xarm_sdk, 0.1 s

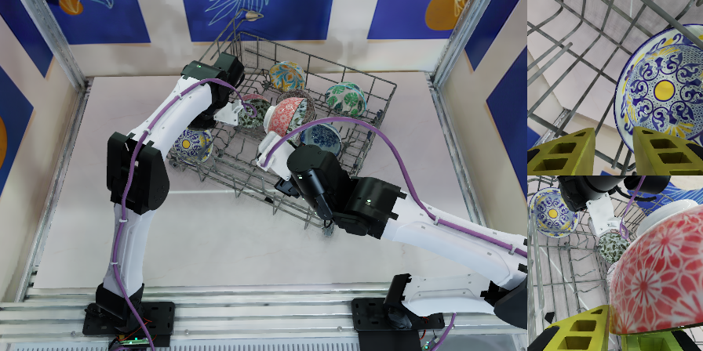R 258 -46 301, 83 36 -42, 55 -62 56, 6. L 471 173 160, 39 41 -82, -91 1 -42, 24. Camera -179 -4 938, 52 0 -86, -2 -100 -1
right.set_servo_cartesian([257.6, -46.3, 301.1, 126.7, -45.7, 85.3])
right.set_gripper_position(56)
left.set_servo_cartesian([471.4, 172.6, 160.1, -152.9, 22.2, -79.7])
left.set_gripper_position(218)

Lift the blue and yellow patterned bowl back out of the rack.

right.set_servo_cartesian([257.6, -46.3, 301.1, 126.8, -45.8, 85.3])
right.set_gripper_position(0)
left.set_servo_cartesian([476.4, 170.9, 136.6, -155.2, 21.3, -81.1])
left.set_gripper_position(221)
